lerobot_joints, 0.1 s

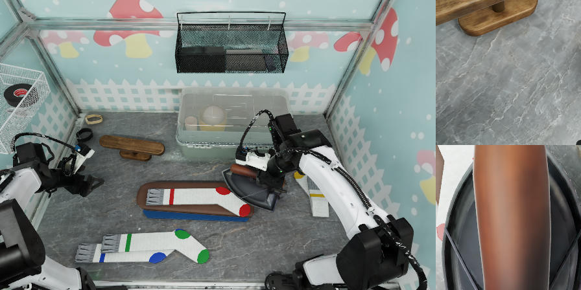R joints 14 80 74 -69 -14 -52, 271 -198 193, 19 28 -94, 91 -41 6, 27. L joints 22 91 59 -36 35 54, 358 349 116, 51 -41 -76, -62 -79 1, 90. Camera -114 -30 871, 61 -6 -79, -7 -100 2
{"right_j1.pos": 13.6, "right_j2.pos": 79.9, "right_j3.pos": 74.0, "right_j4.pos": -68.9, "right_j5.pos": -13.8, "right_j6.pos": -51.8, "right_grip.pos": 29, "left_j1.pos": 22.1, "left_j2.pos": 90.8, "left_j3.pos": 59.2, "left_j4.pos": -35.6, "left_j5.pos": 34.8, "left_j6.pos": 54.2, "left_grip.pos": 95}

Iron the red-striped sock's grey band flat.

{"right_j1.pos": 21.1, "right_j2.pos": 88.5, "right_j3.pos": 81.0, "right_j4.pos": -71.2, "right_j5.pos": -17.8, "right_j6.pos": -54.5, "right_grip.pos": 0, "left_j1.pos": 22.1, "left_j2.pos": 90.8, "left_j3.pos": 59.2, "left_j4.pos": -35.6, "left_j5.pos": 34.8, "left_j6.pos": 54.2, "left_grip.pos": 95}
